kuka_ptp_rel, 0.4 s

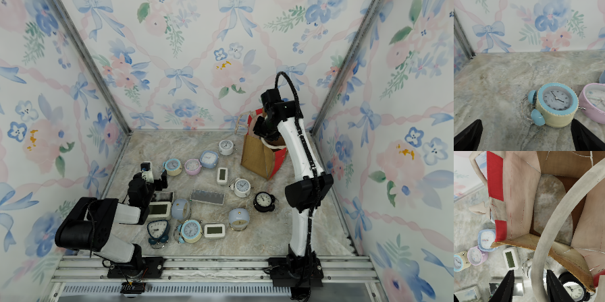R joints 15 119 140 -84 0 36, 452 -188 282, 44 12 -89, -31 -91 -27, 35. L joints -3 89 16 58 -4 2, 376 298 105, 96 3 -27, 2 -100 -4, 92. Camera -120 -42 884, 63 0 -78, 0 -100 0

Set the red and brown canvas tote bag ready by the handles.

R: PTP_REL {A1 0.05, A2 -0.35, A3 -4.55, A4 3.86, A5 -0.16, A6 -0.17}
R: GRIP(35.0)
